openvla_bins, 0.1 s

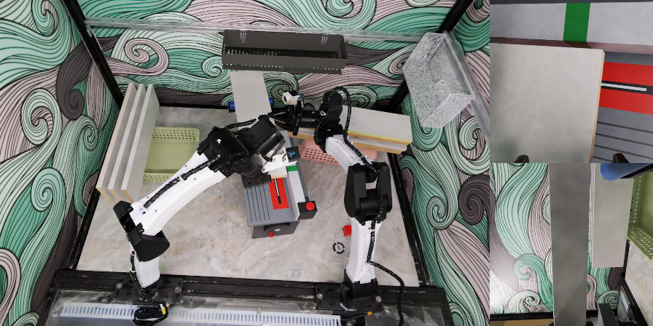R 83 -146 939, -100 -5 0, -2 54 84, 15. L 43 21 791, 30 17 94, 23 94 -25, 50. Camera 1000, 2 -51 -86

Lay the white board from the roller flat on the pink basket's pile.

128 128 128 128 128 128 0 128 128 128 128 128 128 135
